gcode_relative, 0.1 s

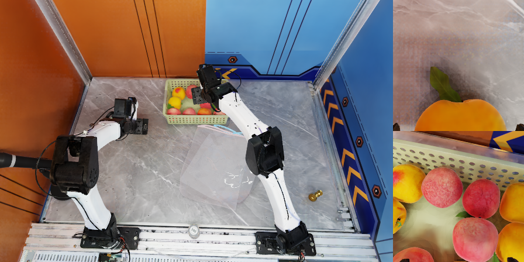R 560 -12 133, 63 20 -75, 28 -96 -2, 73. L 451 280 42, 54 -2 -84, -5 -100 0, 87. Camera -99 -11 933, 51 3 -86, 3 -100 -1

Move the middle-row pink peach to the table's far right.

T1 G91 G1 X6.0 Y1.0 Z-8.4 A0.0 B0.2 C-0.4 S72.7
T2 G91 G1 X-1.9 Y0.0 Z6.8 A0.0 B0.0 C0.0 S87.3
